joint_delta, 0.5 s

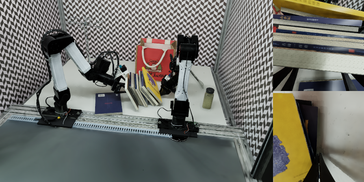R joints 0 96 44 -35 -40 -7, 253 -194 20, 2 64 -77, 16 -76 -63, 0. L joints -44 88 25 34 29 13, 206 -9 78, 19 -88 -44, -97 -24 6, 93. Camera -891 -226 733, 84 13 -52, 15 -99 1

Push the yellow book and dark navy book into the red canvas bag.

R518490498503455519500 L501494499547504502501
